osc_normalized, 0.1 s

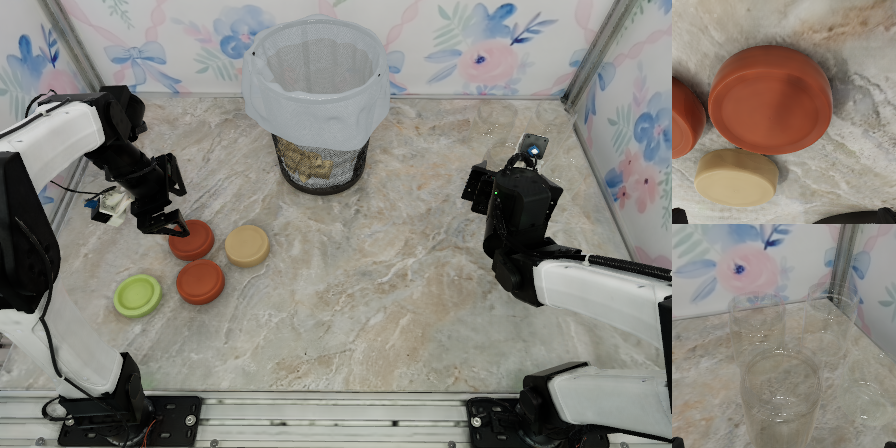R 365 -301 157, 91 -34 -25, -35 -94 1, 93. L 332 277 91, 7 -30 -95, 97 26 -1, 93. Camera -121 -1 714, 56 0 -83, 1 -100 0

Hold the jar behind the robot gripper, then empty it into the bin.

done
